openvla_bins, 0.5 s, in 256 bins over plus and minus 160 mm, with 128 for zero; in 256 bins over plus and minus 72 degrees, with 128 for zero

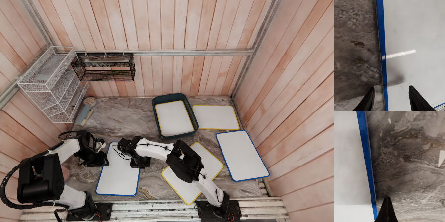R -132 307 873, 2 64 77, 100 3 -5, 0. L -352 295 874, 32 62 72, 95 -18 -27, 51. Camera 881, 0 -64 -77

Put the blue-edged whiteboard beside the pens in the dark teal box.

125 131 133 128 128 128 0 136 130 130 128 128 128 135
